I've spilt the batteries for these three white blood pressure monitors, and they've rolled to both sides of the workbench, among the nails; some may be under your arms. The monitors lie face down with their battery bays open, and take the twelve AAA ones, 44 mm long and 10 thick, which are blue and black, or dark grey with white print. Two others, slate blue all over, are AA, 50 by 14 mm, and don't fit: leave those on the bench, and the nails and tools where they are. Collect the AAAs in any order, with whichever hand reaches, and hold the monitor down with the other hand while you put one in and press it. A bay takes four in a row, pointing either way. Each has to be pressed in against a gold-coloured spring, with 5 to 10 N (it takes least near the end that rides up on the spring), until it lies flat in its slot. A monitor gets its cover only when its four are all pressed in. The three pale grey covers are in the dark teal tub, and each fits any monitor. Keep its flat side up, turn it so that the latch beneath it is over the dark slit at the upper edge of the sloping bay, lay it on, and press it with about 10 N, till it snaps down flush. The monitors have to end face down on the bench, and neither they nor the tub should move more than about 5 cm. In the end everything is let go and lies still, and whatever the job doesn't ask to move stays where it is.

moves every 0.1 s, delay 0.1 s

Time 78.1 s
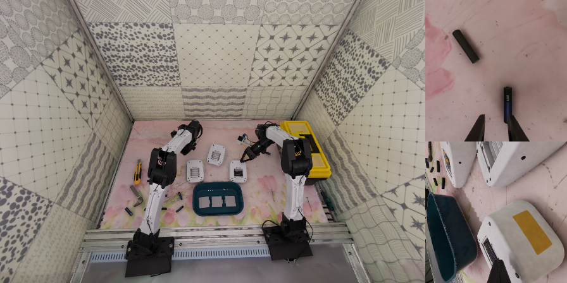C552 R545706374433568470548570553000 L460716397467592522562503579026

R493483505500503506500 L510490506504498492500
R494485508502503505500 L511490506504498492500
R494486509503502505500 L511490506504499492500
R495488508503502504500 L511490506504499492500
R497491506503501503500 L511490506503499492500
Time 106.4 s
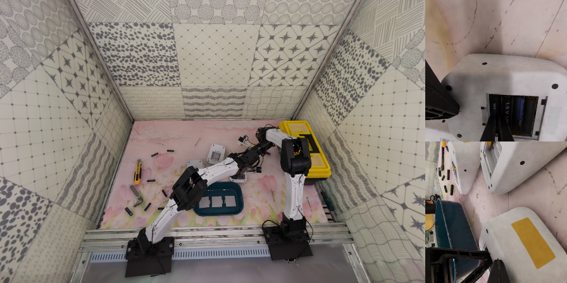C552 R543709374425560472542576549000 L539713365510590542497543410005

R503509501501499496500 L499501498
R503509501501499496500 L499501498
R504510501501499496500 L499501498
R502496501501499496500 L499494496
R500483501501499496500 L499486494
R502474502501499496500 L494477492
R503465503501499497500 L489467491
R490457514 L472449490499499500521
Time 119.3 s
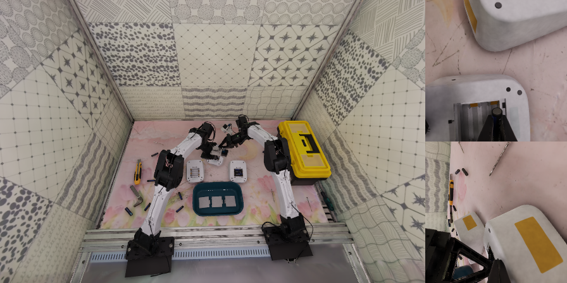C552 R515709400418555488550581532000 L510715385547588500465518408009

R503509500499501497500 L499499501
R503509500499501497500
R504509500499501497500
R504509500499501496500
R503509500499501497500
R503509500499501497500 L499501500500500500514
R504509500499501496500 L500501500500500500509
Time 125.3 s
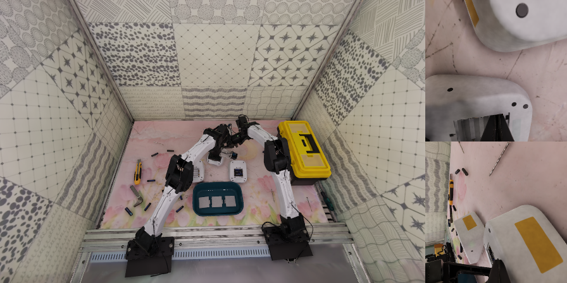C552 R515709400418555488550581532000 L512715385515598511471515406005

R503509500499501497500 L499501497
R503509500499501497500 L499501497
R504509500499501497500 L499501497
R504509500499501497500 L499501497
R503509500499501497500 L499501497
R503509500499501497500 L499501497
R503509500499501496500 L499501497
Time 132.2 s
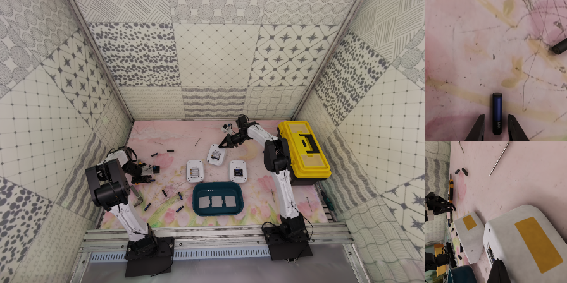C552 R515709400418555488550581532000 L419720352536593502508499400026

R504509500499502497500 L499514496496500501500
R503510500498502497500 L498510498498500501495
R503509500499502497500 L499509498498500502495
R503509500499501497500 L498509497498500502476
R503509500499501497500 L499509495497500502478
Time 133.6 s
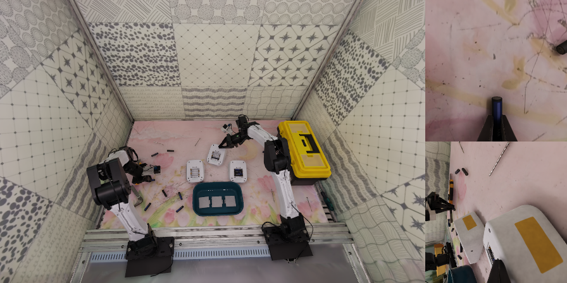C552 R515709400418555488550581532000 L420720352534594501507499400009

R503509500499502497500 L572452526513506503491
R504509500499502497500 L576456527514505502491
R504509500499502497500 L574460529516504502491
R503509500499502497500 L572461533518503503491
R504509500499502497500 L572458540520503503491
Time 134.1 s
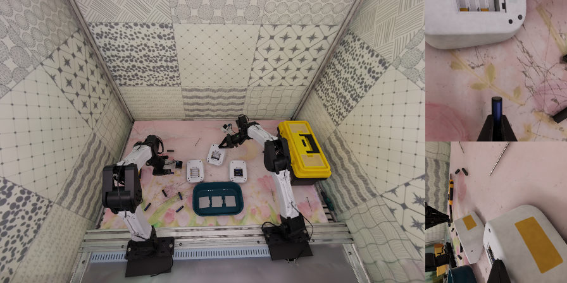C552 R515709400418555488550581532000 L449710359530595505492508401009

R504509500499502497500 L572456546522503503491
R503509500499502497500 L572459550522504503491
R503509500499501497500 L571468551520504503491
R504509500499502497500 L571483549517503503491
R503509500499502497500 L571491547516503503491
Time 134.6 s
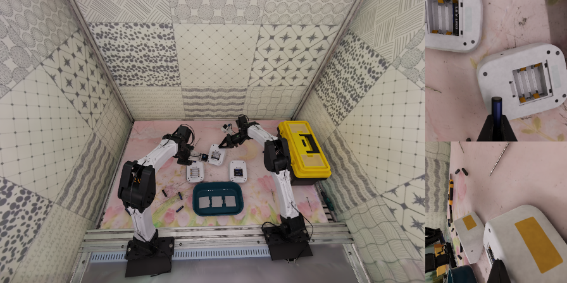C552 R515709400418555488550581532000 L479701373525595521479526406009

R503509500499502497500 L565497543515502502491
R504509500499502497500 L561500540514502501491
R504509500499502497500 L549499533511500499491
R504509500499502497500 L540497529509499498491
R503509500499502497500 L525494520507498497491
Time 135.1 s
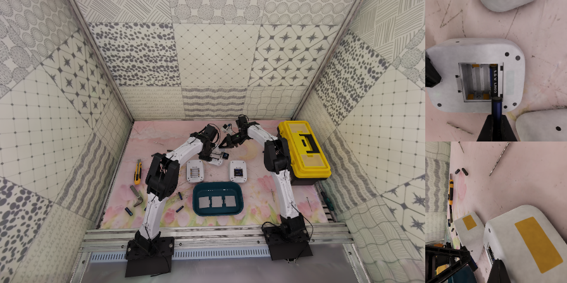C552 R515709400418555488550581532000 L503708385520594528470533410009

R504509500499502497500 L515493513505498497491
R503509500499502497500 L508493508504499497491
R504509500499502497500 L508492508504499497491
R504509500499502497500 L508490508504499497491
R503509500499502497500 L508488508504500496491
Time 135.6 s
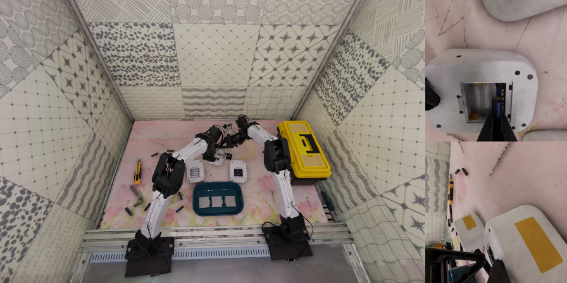C552 R515709400418555488550581532000 L506712387518594528471532410009

R503509500499502497500 L508486509505500496491
R504509500499502497500 L509484509505500496491
R504509500499502497500 L509484509505500496491
R503509500499502497500 L509484509505500496491
R503509500499502497500 L508485508505500496491
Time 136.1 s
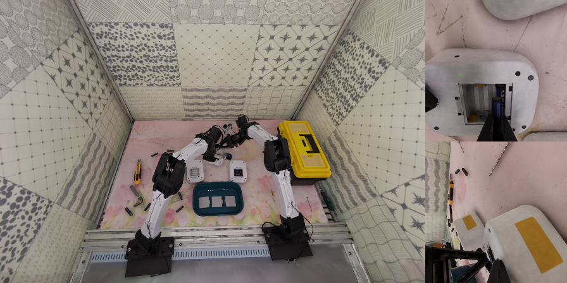C552 R515709400418555488550581532000 L506712387518594528471533410009

R503509500499502497500 L506488506504500497492
R504509500499502497500 L504491504502500497491
R504509500499502497500 L502492502
R503509500499502497500 L502493501
R503509500499502497500 L502494500
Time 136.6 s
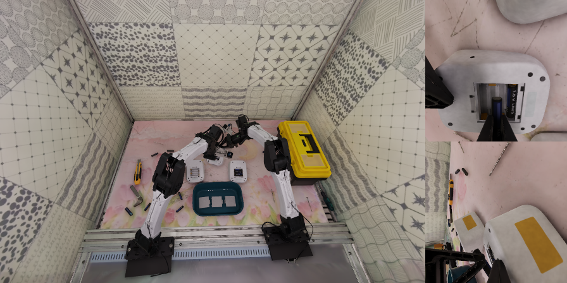C552 R515709400418555488550581532000 L507711389519593531472536411009

R503509500499501497500 L502495499
R503509500499501497500 L501495499
R504509500499502497500 L501495499
R503509500499502497500 L500495500
R504509500499502497500 L500495500
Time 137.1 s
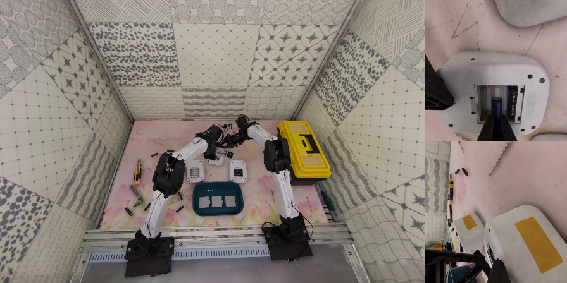C552 R515709400418555488550581532000 L507711389520593531472536411009

R503509500499502497500 L500495500
R503509500499501497500 L500496500
R504509500499502497500 L500497500
R503509500499502497500
R503509500499502497500
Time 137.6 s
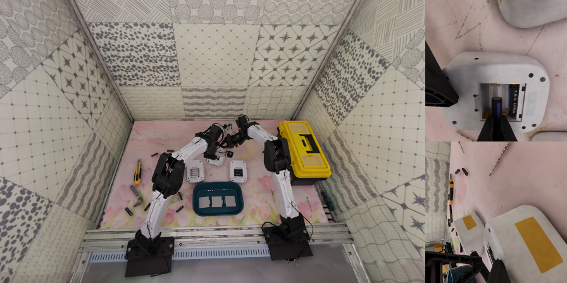C552 R515709400418555488550581532000 L507709389521593532472537411009

R504509500499502497500
R503509500499502497500
R503509500499501497500 L499506499499499501492
R504509500499502497500 L499511499
R504509500499502497500 L498514499498499502492
R504509500499502497500 L498514499498499502492
R503509500499502497500 L497516498497499503492
R503509500499502497500 L497520498497499503492
R504509500499502497500 L497520498497500503492
R504509500499502497500 L497519498497500503492
R503509500499502497500 L497519498497500503492
R503509500499502497500 L499519498497500502492
R504509500499502497500 L500519498497500502492
R504509500499502497500 L502519497496501500492
R503509500499501497500 L504519497496501499492
R503509500499501497500 L503519497496501499492
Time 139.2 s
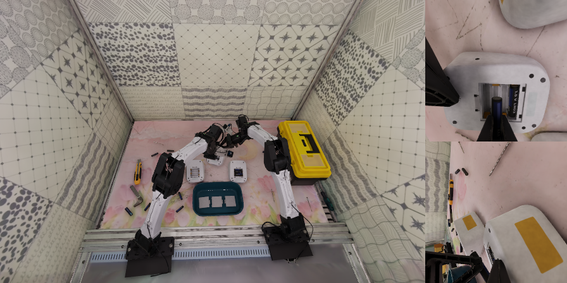C552 R515709400418555488550581532000 L508709389522592531473536411009

R503509500499502497500 L503519497496501500492
R504509500499502497500 L501519498497501501492
R503509500499502497500 L501519498497500501492
R504509500499502497500 L500519498497500502492
R503509500499502497500 L500519498497500502492
R503509500499502497500 L500519498497500502492
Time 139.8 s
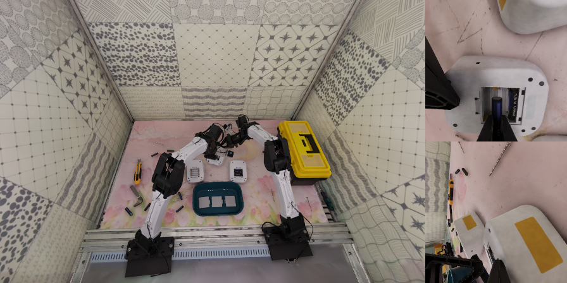C552 R515709400418555488550581532000 L509709389523592531473536411009

R504509500499502497500 L499516499497500502492
R504509500499502497500 L499510499
R503509500499502497500 L500502500
R503509500499501497500 L501497500
R504509500499502497500 L500497500
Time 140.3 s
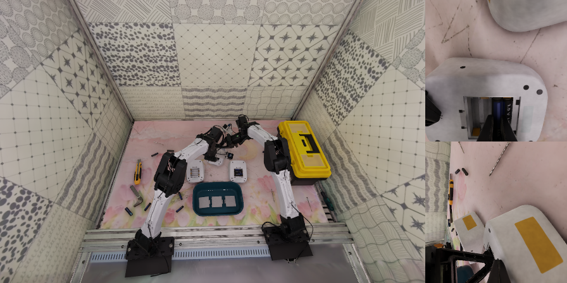C552 R515709400418555488550581532000 L508714389522594528473533410009

R504509500499502497500 L500498500
R503509500499501497500 L499498500
R503509500499502497500 L500498500
R503509500499502497500 L500498500
R504509500499502497500
R504509500499502497500
R504509500499502497500
R504510500499502497500
R503509500499502497500
R503509500499501497500
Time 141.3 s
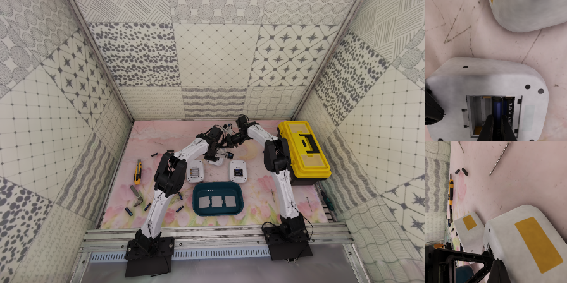C552 R515709400418555488550581532000 L508714389522594528473533410009

R504509500499502497500
R504509500499502496500 L499500500500500500514
R504509500498502497500 L500499500500500500509
R504509500499502497500 L500500500500500500507
R504509500499502497500
R504509500498502496500
R504509500498502496500
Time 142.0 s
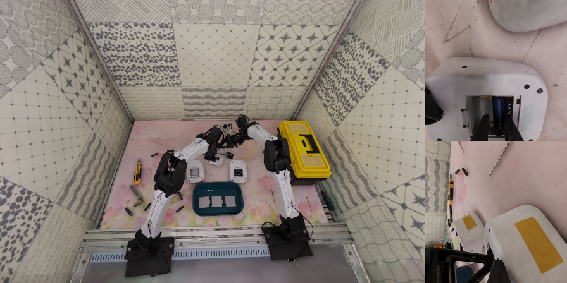C552 R515709400418555488550581532000 L508714389522594528473533410018

R504509500499502497500
R504509500499502497500 L500488502503500498500
R504509500499502497500 L501477503505500497500
R504509500499502497500 L501469504506500496500
R503509500498501496500 L502462504507500495500
R503509500498501496500 L499468503506500497500
R503509500499502497500 L496478501505499500500
R503509500499502497500 L496492500502499502500
R504509500499502497500 L495500499
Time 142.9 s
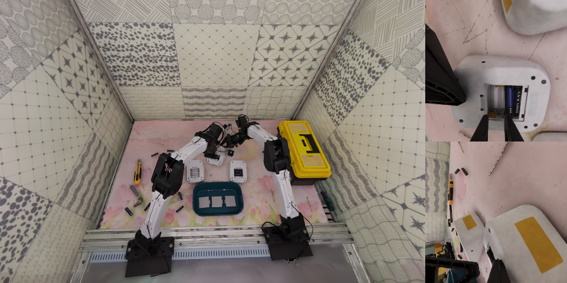C552 R515709400418556488550581532000 L509707390524592532474538411018

R504509500499502497500 L495501499
R503509500499502497500 L496503499500500502500
R503509500499502497500 L496506498499500502500
R504509500499502497500 L496509498
R504509500499502497500 L496512498498500503500
R504509500499502497500 L496515497498500503500
R504509500499502497500 L496515497498500503500
R504509500499502497500 L496514497498500503500
R504509500499502497500 L496515497498500503500
R503509500499502497500 L496514498498500503500
R504509500499502497500 L496515497498500503500
R504509500499502497500 L496514498498500503500
R504509500499502497500 L497513497498500503500
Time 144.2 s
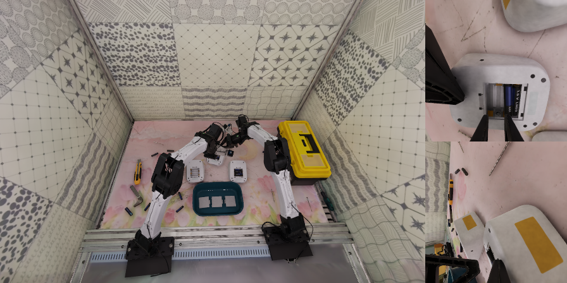C552 R515709400418556488550581532000 L508708389522592532474537411018

R503509500499502497500 L497509498
R504509500499502497500 L498505499
R504509500499502497500
R504509500499502497500
R503509500499502497500
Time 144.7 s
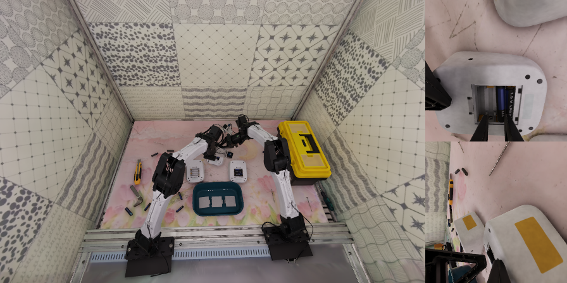C552 R515709400418556488550581532000 L507711389520593530473535410018

R504509500499502497500
R504509500499502497500
R504509500499502497500 L501501500500500499489
R503509500499502497500 L501503500499500499489
R504509500499502497500 L501506499499500500495
R504509500499502497500 L501509499498500500500
R504509500499502497500 L500521497496500502500
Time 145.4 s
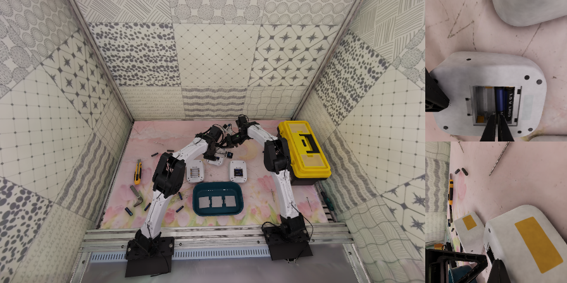C552 R515709400418556488550581532000 L507712389520593530473534410005

R503509500499502497500 L499531495494500503500
R504509500499502497500 L499533494494500503500
R504509500499502497500 L497538493492500504500
R504509500499502497500 L495540489491500504500
R504509500499502497500 L495544488490500505500
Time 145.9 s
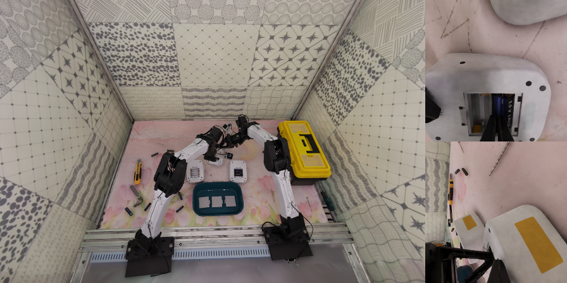C552 R515709400418556488550581532000 L507715389519594529473534410005

R504509500499502497500 L495546487490501505500
R504509500499502497500 L495549487490501505500
R504509500499502497500 L497524492495500502500
R504509500499502497500 L500499497499500499500
R504509500499502497500 L500500496
R504509500499502497500 L499501496
R504509500499502497500 L500501496
R503509500499502497500 L500501496
R504509500499502497500 L500502496
R504509500499502497500 L500501496
R504509500499502497500 L500502496
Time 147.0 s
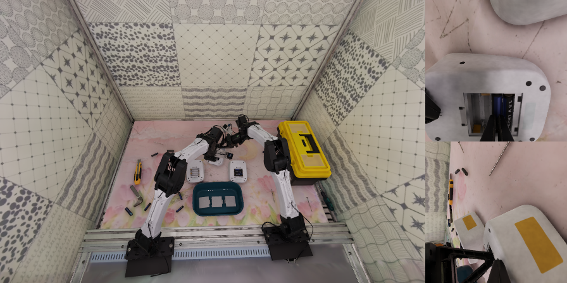C552 R515709400418556488550581532000 L507715389519594529472533410005

R504509500499502497500 L500502496
R503509500499502497500 L500501496
R504509500499502497500 L500501496
R504509500499502497500 L500501496
R503509500499502497500 L499502497
R504509500499502497500 L499502497
R504509500499502497500 L499494495
R504509500499502497500 L499486492
R504509500499502497500 L495476493
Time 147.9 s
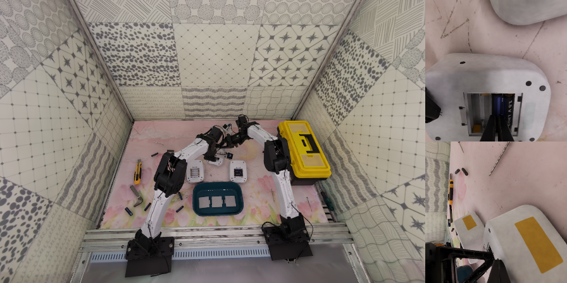C552 R515709400418556488550581532000 L507714389519594529473534410005

R504509500499502497500 L489467494
R504509500499502497500 L473452504501500500521
R504509500499502497500 L461436517505500498521
R504509500499502497500 L439439530507497497513
R504509500499502497500 L425449536507494498500
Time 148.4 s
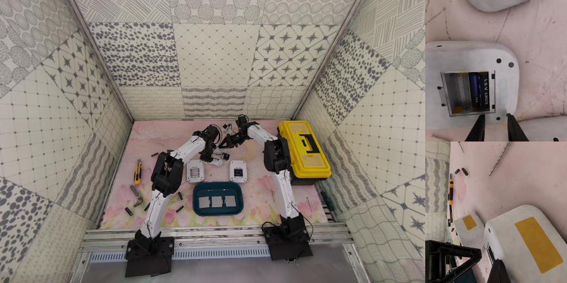C552 R515709400418556488550581532000 L499710385518597519472524407025

R503509500499502497500 L419471532502490499500
R504509500499502497500 L421487529497487500500
R504509500499502497500 L424495527496486501500
R504509500499502497500 L425504527495486502500
R504509500499502497500 L429513522495491502500
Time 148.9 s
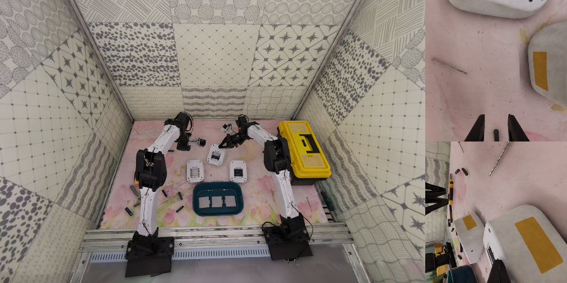C552 R515709400418556488550581532000 L466704396516597519490520403026

R504509500499502497500 L433513521497496502500
R504509500499502497500 L446508518
R503509500499502497500 L458502518503502502500
R504509500499502497500 L477501513503503501500
R504510500499502497500 L489503511502503501500
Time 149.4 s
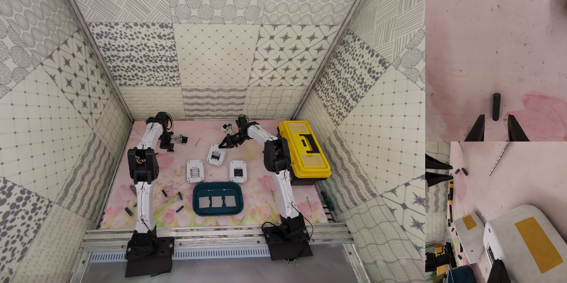C552 R515709400418556488550581532000 L442711401514598513499513401026

R504509500499502497500 L497504508502503501500
R504509500499502497500 L499503508502502502500
R504509500499502497500 L498499508503501502500
R504509500499502497500 L498498508503501502500
R504509500499502497500 L498498508503501502500
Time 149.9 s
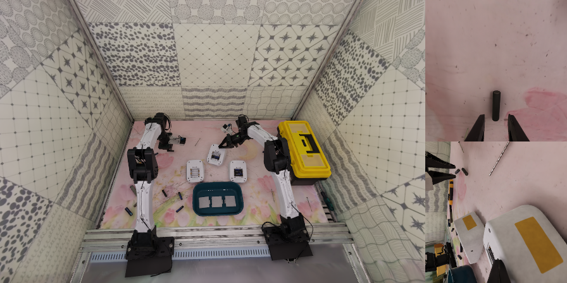C552 R515709400418556488550581532000 L441713401515598511498512401026

R504509500499502497500 L498498509503501502500
R504509500499502497500 L498498508503501502500
R504509500499502497500 L498498509503501502500
R503509500499502497500 L498497508503501502500
R504509500499502497500 L498496507503501502500
R504509500499502497500 L498496504
R504509500499502497500 L498498503
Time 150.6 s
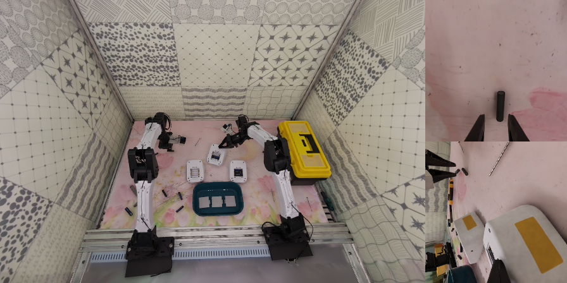C552 R515709400418556488550581532000 L441713402514598512496513401026

R504509500499502497500 L498498502
R504509500499502497500
R504509500499502497500
R504509500499502497500
R504509500499502497500
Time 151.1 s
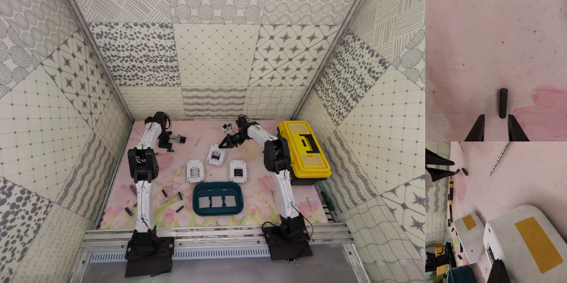C552 R515709400418556488550581532000 L440713403513598513496514401026

R504509500499502497500 L501510500
R504509500499502497500 L501517500498501500500
R504509500499502497500 L501520499497501500500
R504509500499502497500 L501521498496501500500
R504509500499502497500 L501517498497501500500
R504509500499502497500 L500512499
R504509500499502497500 L500509499499501500500
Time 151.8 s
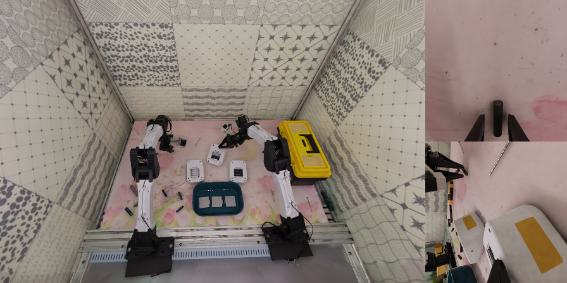C552 R515709400418556488550581532000 L440720402513599509495510401026

R504509500499502497500 L500507499
R504509500499502497500 L500509497
R504509500499502497500 L500511496497500500500
R504509500499502497500 L500512496497500500500
R504509500499502497500 L500511495497500499500
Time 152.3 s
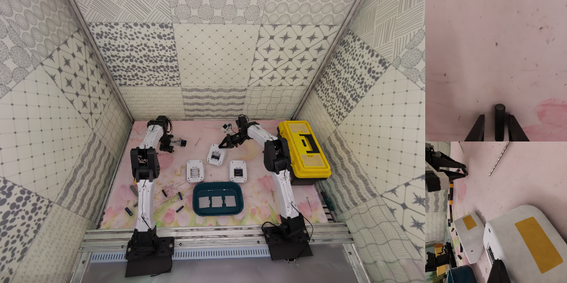C552 R515709400418556488550581532000 L440721403513599509494510401026

R504509500499502497500 L500508497
R504509500499502497500 L500508497
R504509500499502497500 L500508497
R504509500499502497500 L500507497
R504510500499502497500 L501507497
R504509500499502497500 L501507497
R504509500499502497500 L501507497
R504509500499502497500 L501507497
R504509500499502497500 L501507497
R504509500499502497500 L501507497
R504509500499502497500 L501507497
R504509500499502497500 L502507496
R504509500499502497500 L502507497
R504509500499502497500 L502508496497500500474
R503509500499502497500 L501509495497500500474
R504509500499502497500 L500508496498499500489
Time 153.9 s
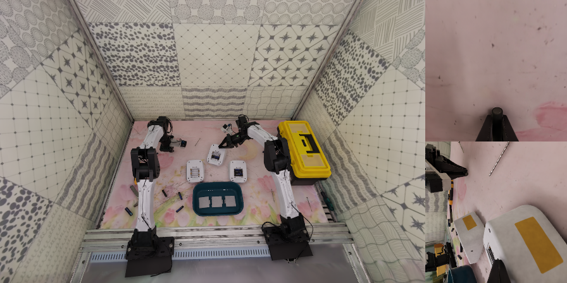C552 R515709400418555488550581532000 L440722402513599508494509401010

R504509500499502497500 L500508497498499500492
R504509500499502497500 L500499499500499500492
R504509500499502497500 L500491501502499500492
R504509500499502497500 L504476500
R504509500499502497500 L508462499
R504509500499502497500 L532453496503502497492
R503509500499502497500 L555446493505504494492
R504509500499502497500 L576451488508508488492
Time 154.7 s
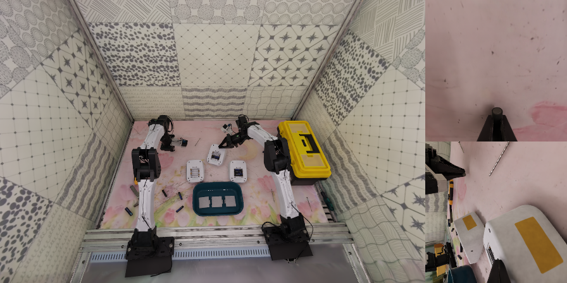C552 R515709400418555488550581532000 L444720401514599507493508401009

R504509500499502497500 L586448486511511483492
R504509500499502497500 L587443491517512478492
R504509500499502497500 L586441500522512474492
R504509500499502497500 L587443503523512473492
R504509500499502497500 L588445505523511473492
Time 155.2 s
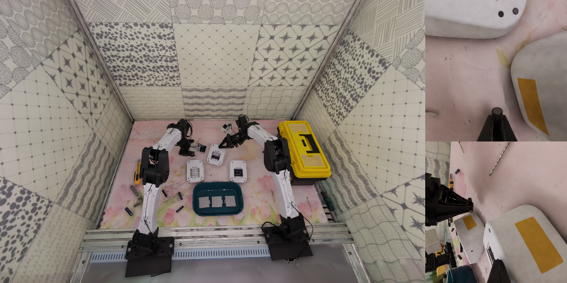C552 R515709400418555488550581532000 L477717391533594503476512404009

R504509500499502497500 L583446507522508477492
R504509500499502497500 L580447505519506481492
R504509500499502497500 L566447507516502486492
R504509500499502496500 L500500500500500500491
R504509500499502496500 L500500500500500500491
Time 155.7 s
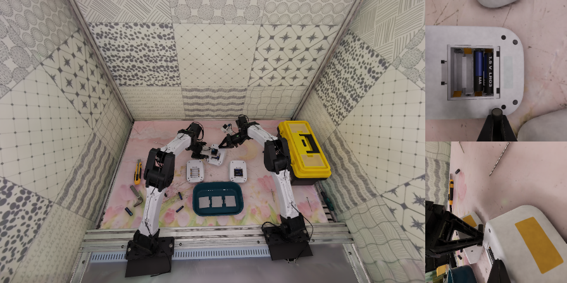C552 R515709400418555488550581532000 L496715388547588507471523407009

R504509500499502496500
R504509500499502496500 L502500498
R504509500499502496500
R504509500499502496500
R504509500498502496500
